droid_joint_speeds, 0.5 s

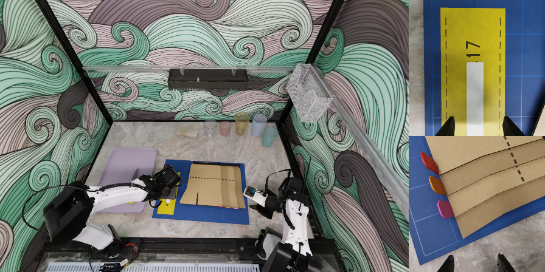R joints -27 55 30 -59 -38 -94, 169 -276 87, 36 51 -78, 90 -41 15, 41. L joints -47 88 45 -29 -16 -43, 236 110 45, 41 -4 -91, -5 -100 2, 44. Camera -127 -68 887, 65 1 -76, 1 -100 0

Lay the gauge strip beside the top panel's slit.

[0.00, 0.00, 0.00, 0.00, 0.00, 0.00, 0.57, 0.00, -0.01, 0.00, 0.00, 0.00, 0.00, 0.56]
